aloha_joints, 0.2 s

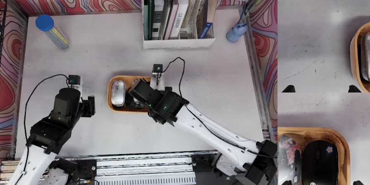R joints 51 99 80 -52 21 51, 292 -49 136, 47 -1 -88, -8 -100 -3, 68. L joints -22 62 48 -40 -10 -13, 276 222 151, 58 -6 -81, -9 -100 1, 64. Camera 131 17 834, 22 -1 -97, -4 -100 0
[-0.384, 1.085, 0.837, -0.707, -0.168, -0.235, 0.70, 0.891, 1.726, 1.390, -0.916, 0.374, 0.898, 0.74]

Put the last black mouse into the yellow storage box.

[-0.384, 1.085, 0.837, -0.707, -0.168, -0.235, 0.70, 0.882, 1.541, 1.331, -1.058, 0.387, 0.892, 0.72]
